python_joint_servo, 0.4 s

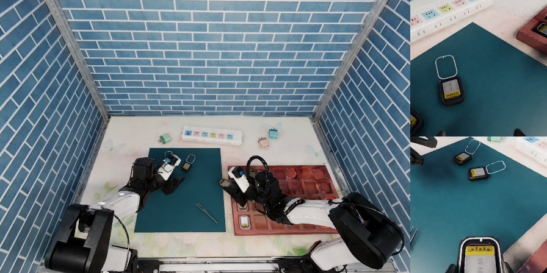R joints 36 85 25 33 -15 -6, 283 -49 87, 54 71 -46, 79 -62 -3, 36. L joints -10 80 28 16 30 19, 328 158 93, 59 -62 -52, -72 -69 2, 55. Camera -121 65 881, 64 -2 -77, -1 -100 2
right.servo_j([0.624, 1.487, 0.431, 0.569, -0.267, -0.102])
right.gripper.move(0.036)
left.servo_j([-0.183, 1.405, 0.489, 0.282, 0.525, 0.330])
left.gripper.move(0.055)

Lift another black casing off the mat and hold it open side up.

right.servo_j([0.716, 1.347, 0.310, 0.548, 0.200, 0.135])
right.gripper.move(0.029)
left.servo_j([-0.328, 1.430, 0.428, 0.484, 0.018, 0.001])
left.gripper.move(0.056)
